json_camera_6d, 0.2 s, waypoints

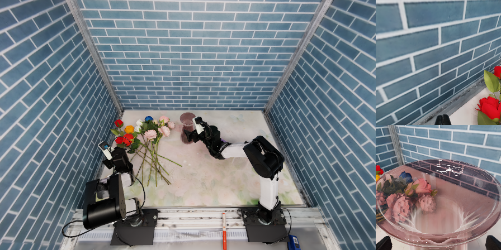R 23 15 929, -60 -47 64, 79 -46 41, 92. L -435 140 820, -79 -35 50, 60 -61 52, 0. Camera 876, 1 -65 -76
{"right": {"position": [0.023, 0.015, 0.929], "rotation": [-0.100, -0.753, -0.650, 0.791, -0.457, 0.408], "gripper": 0.092}, "left": {"position": [-0.435, 0.140, 0.820], "rotation": [-0.125, -0.713, -0.690, 0.595, -0.610, 0.523], "gripper": 0.000}}

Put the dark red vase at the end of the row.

{"right": {"position": [0.013, 0.005, 0.937], "rotation": [-0.101, -0.755, -0.648, 0.797, -0.450, 0.402], "gripper": 0.092}, "left": {"position": [-0.435, 0.140, 0.820], "rotation": [-0.125, -0.712, -0.691, 0.605, -0.606, 0.516], "gripper": 0.000}}
